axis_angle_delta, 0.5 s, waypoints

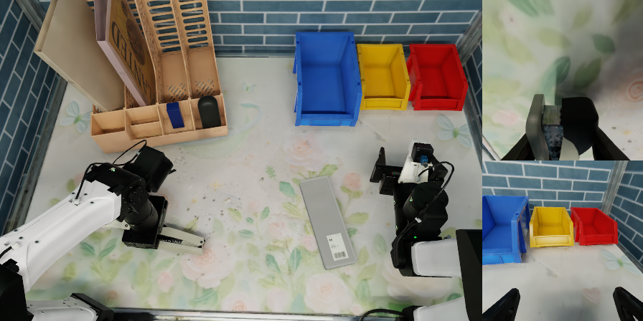R 365 -329 109, 97 -15 -18, -14 -99 8, 88. L 197 212 53, -2 -1 -100, 100 -9 -2, 52. Camera -26 -11 837, 45 5 -89, 3 -100 -4

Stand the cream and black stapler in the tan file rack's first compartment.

right position: 0.0 0.0 0.0
left position: 12.9 4.2 13.4; rotation: 0.60 -0.56 -0.57 40.5; gripper: 4.0
